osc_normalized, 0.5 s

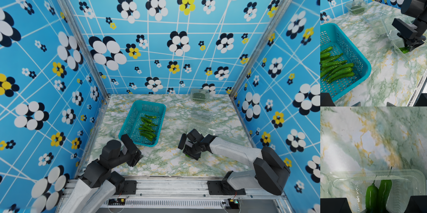R 173 -143 26, 13 29 -95, 92 -38 1, 28. L 132 180 175, 55 -66 -51, -77 -64 0, 44. Camera -123 60 875, 64 1 -77, 0 -100 -1

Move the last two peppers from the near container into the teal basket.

[0.056, 0.060, 0.421, 0.026, -0.022, 0.011, 0.39, 0.000, 0.000, 0.000, 0.000, 0.000, 0.000, -0.18]
